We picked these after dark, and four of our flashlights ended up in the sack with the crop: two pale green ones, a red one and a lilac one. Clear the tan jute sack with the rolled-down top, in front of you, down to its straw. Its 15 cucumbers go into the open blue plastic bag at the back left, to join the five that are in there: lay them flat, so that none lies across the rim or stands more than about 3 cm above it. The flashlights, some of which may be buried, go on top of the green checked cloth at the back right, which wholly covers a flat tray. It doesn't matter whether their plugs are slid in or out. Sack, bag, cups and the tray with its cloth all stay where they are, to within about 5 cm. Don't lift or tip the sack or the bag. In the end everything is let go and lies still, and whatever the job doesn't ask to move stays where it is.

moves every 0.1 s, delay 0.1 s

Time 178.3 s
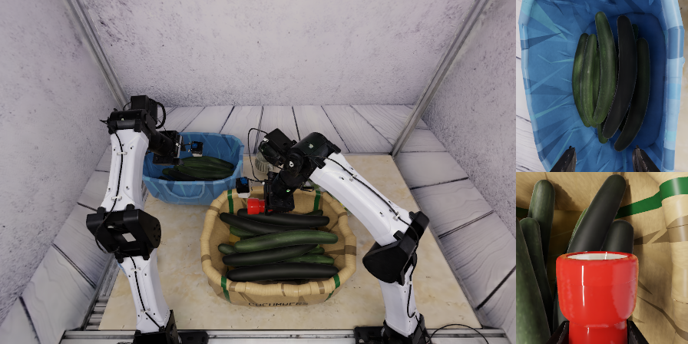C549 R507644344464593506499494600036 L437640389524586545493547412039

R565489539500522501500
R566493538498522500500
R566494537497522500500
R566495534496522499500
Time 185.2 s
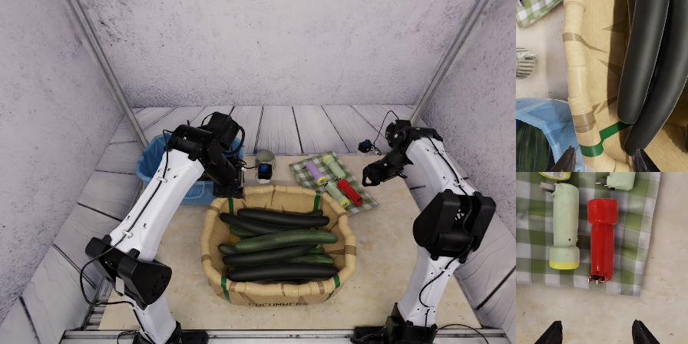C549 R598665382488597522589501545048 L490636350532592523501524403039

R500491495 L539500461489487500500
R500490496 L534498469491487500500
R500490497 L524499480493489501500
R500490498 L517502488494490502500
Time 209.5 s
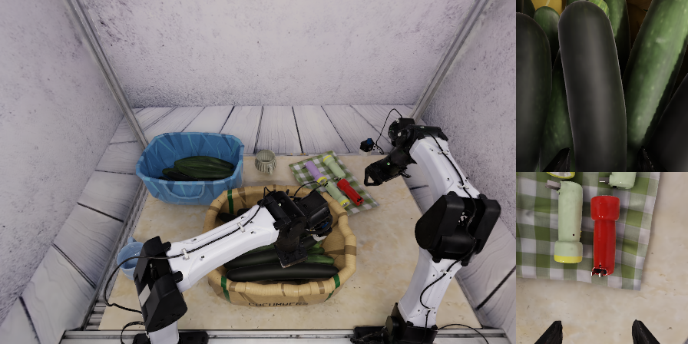C549 R598662381488597522589501545048 L520663317513598512532508405047

L500519502498500503500
L500519502498500503500
L500519502498500504500
L500519502497500504500
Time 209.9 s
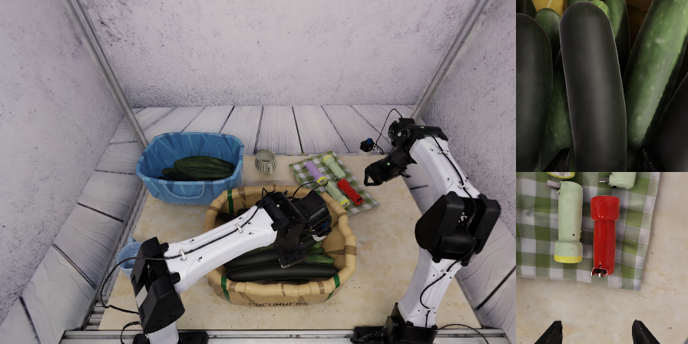C549 R598662381488597522589501545048 L520663317514598513532508406047

L500519502497500505500
L500519502497500505500
L500519502498500505500
L500519502498500505500
L500519502497500505500
L500519502497500505500
L500519502497500505500
L500519502498500505500
L500519502498500505500
L500519502497500505490
L500519502497500505490
L500518501497500505481
L500517499497500505481
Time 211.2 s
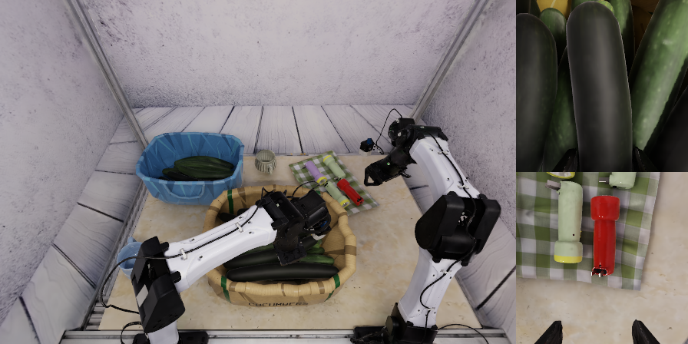C549 R598662381488597522589501545048 L520663319514598514533508406035

L500517498497501504481
L500517498497501504490
L500517498497501504490
L500509498498501503490
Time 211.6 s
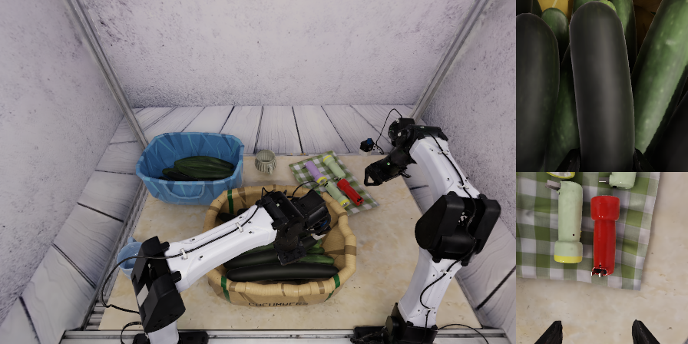C549 R598662381488597522589501545048 L520663319513598514533509406033

L500501498499500502490
L501487498502500499490
L501472499504500497490
L502451499507500493490
L503429499511499489490
L503404500515499484490
L502387501519499480490
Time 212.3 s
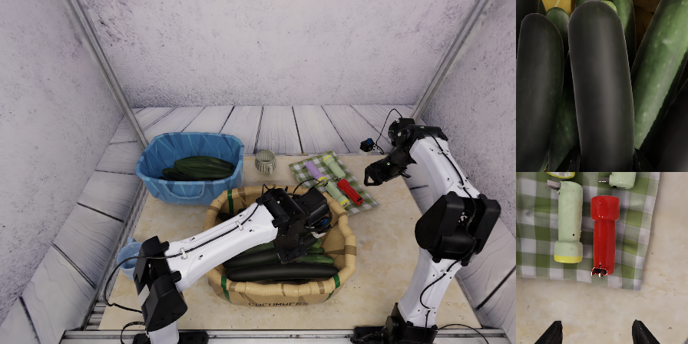C549 R598662381488597522589501545048 L520659319513598514534509406033

L500387499520500479490
L496394496519500481490
L491412494516500484490
L490425495514500487490
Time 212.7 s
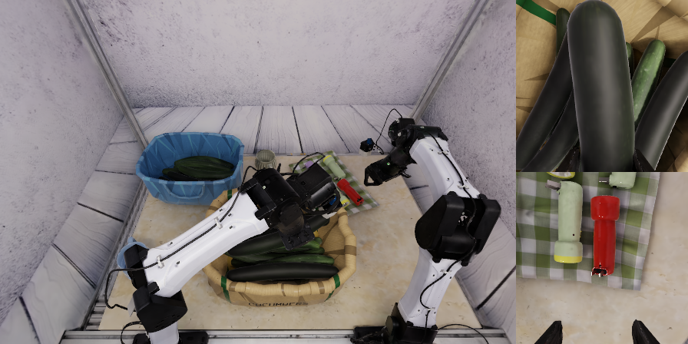C549 R598662381488597522589501545048 L523636320526593526536515408033

L491446497511500490490
L494457497510500491490
L497465498509500492490
L499466499509501491490
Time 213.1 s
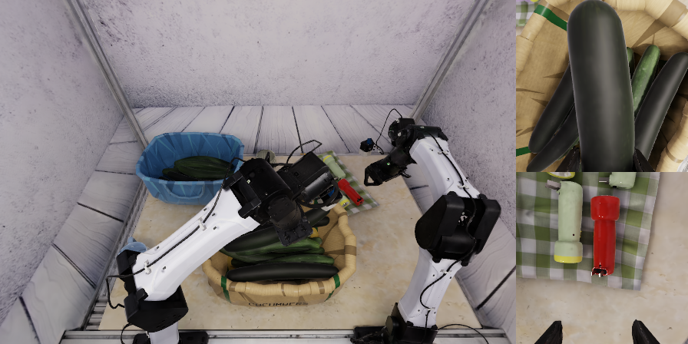C549 R598662381488597522589501545048 L521628319528592529537517409033

L501465500510501490490
L502463501511501489490
L501464501510501489490
L500467501508501490490
